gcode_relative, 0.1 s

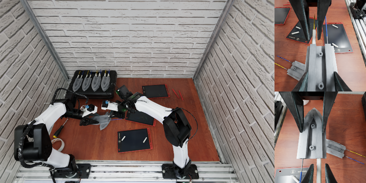R 279 96 167, -5 69 -72, 100 7 0, 17. L 257 184 156, 6 -82 -57, -100 -8 1, 42. Camera -134 -58 910, 63 0 -78, 0 -100 1

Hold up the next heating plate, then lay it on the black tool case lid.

T1 G91 G1 X1.0 Y-6.8 Z9.3 A0.2 B-0.2 C-0.1 S17.2
T2 G91 G1 X0.0 Y0.0 Z0.0 A0.0 B0.0 C0.0 S0.0
